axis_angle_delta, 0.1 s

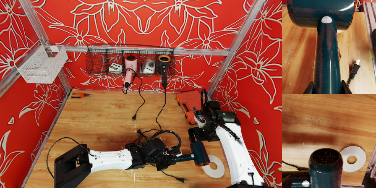R 251 -320 203, 15 -3 -99, 13 -99 5, 95. L 175 -184 122, 13 -81 -57, -99 -14 -2, 34. Camera -81 -18 876, 68 0 -73, 3 -100 2

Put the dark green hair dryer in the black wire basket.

right position: 0.8 0.0 3.0; rotation: 0.09 -1.00 0.02 5.3; gripper: 9.6
left position: -0.1 1.6 0.0; rotation: -0.02 0.99 0.15 2.7; gripper: 0.0
